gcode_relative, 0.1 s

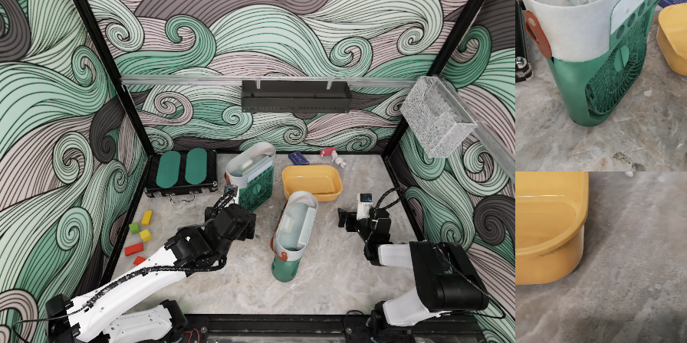R 381 -302 67, 89 3 -45, 2 -100 -1, 93. L 261 126 245, 81 -14 -56, -17 -98 -1, 93. Camera -120 62 884, 65 0 -76, 0 -100 1

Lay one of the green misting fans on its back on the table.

T2 G91 G1 X-11.9 Y-10.8 Z4.1 A-0.2 B-0.4 C-1.1 S93.2
